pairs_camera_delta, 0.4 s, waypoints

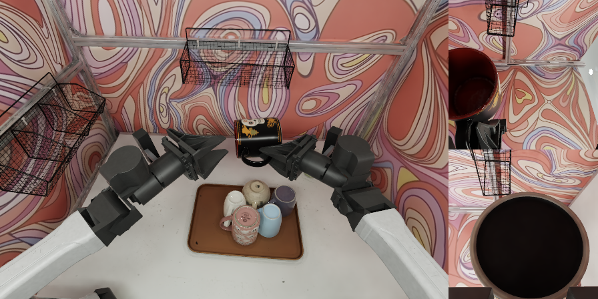R 98 10 583, -71 -43 55, 9 73 68, 16. L -6 -5 503, 71 -58 39, -12 -65 -75, 40. Camera 790, -1 -69 -72

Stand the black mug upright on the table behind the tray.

R: position x=+0 y=-1 z=-2 rotation rx=+0.7 ry=-0.2 rz=+0.1 grip=-16 | L: position x=-18 y=+6 z=+42 rotation rx=-6.0 ry=-7.0 rz=-3.6 grip=-1
